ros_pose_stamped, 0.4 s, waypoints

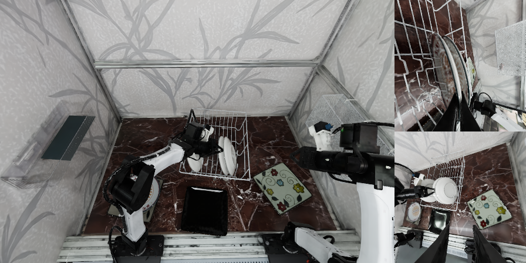R 207 -283 350, 60 25 -76, 0 -95 -32, 40. L 360 -47 172, 20 -84 -51, -24 -55 80, 4. Camera -114 66 876, 64 -1 -77, -1 -100 0
right_pose: {position: {x: 0.2071, y: -0.2825, z: 0.3500}, orientation: {x: -0.936, y: 0.053, z: -0.313, w: 0.152}}
right_gripper: {position: 0.0397}
left_pose: {position: {x: 0.3604, y: -0.0467, z: 0.1719}, orientation: {x: 0.867, y: -0.059, z: 0.146, w: 0.473}}
left_gripper: {position: 0.0039}

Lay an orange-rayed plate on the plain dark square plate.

right_pose: {position: {x: 0.2072, y: -0.2825, z: 0.3502}, orientation: {x: -0.936, y: 0.053, z: -0.313, w: 0.152}}
right_gripper: {position: 0.0404}
left_pose: {position: {x: 0.3561, y: -0.0393, z: 0.2112}, orientation: {x: 0.845, y: -0.071, z: 0.148, w: 0.509}}
left_gripper: {position: 0.0000}
